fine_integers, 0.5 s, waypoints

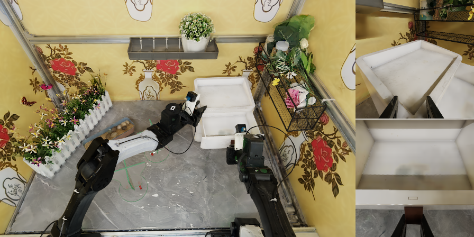R 303 -310 185, 79 3 -61, 4 -100 0, 19. L 472 -188 253, 69 -73 -5, -73 -69 -1, 35. Camera -138 -71 894, 64 -2 -76, -2 -100 1
30343,-31005,18542,-27975,-599,-13864,1950,47191,-18845,25330,17899,-7831,17122,3533

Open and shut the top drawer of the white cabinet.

36175,-30722,18494,-26796,-592,-15865,0,47156,-18542,22343,18920,-8124,16327,3474
